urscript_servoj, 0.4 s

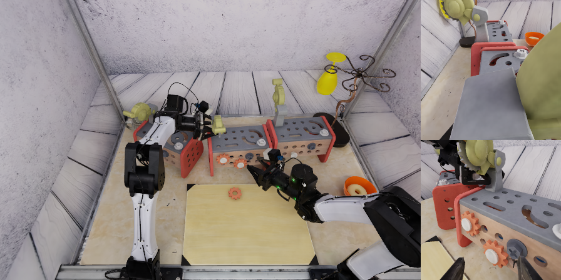R joints 33 90 28 53 -13 2, 342 -46 161, 71 69 -15, 69 -72 -6, 51. L joints -5 132 112 -34 71 53, 502 95 189, 9 -96 -26, -100 -9 -2, 50. Camera -125 94 848, 65 2 -76, 1 -100 -2
servoj([0.5727, 1.5763, 0.4951, 0.9205, -0.2228, 0.0331]) # right
rq_move(117) # right
servoj([-0.0910, 2.3076, 1.9528, -0.5986, 1.2433, 0.9287]) # left
rq_move(120) # left

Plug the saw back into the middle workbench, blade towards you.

servoj([0.9419, 1.7336, 0.6894, 0.5694, 0.6154, 0.3643]) # right
rq_move(116) # right
servoj([-0.0769, 2.3080, 1.9728, -0.6521, 1.2513, 0.9649]) # left
rq_move(121) # left
